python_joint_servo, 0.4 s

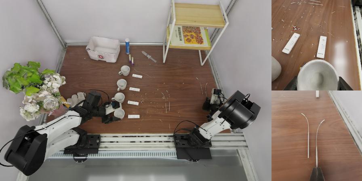R joints -51 94 8 49 -39 -25, 254 -455 23, 86 -8 -50, -9 -100 1, 1. L joints -28 57 13 -10 38 40, 144 111 60, 12 -77 -63, -99 -15 -1, 62. Camera -150 15 874, 48 -1 -88, -1 -100 1
right.servo_j([-0.886, 1.638, 0.136, 0.852, -0.674, -0.445])
right.gripper.move(0.001)
left.servo_j([-0.490, 0.996, 0.230, -0.167, 0.659, 0.695])
left.gripper.move(0.062)

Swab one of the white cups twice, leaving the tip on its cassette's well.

right.servo_j([-0.895, 1.301, 0.207, 0.433, -0.708, -0.428])
right.gripper.move(0.000)
left.gripper.move(0.057)
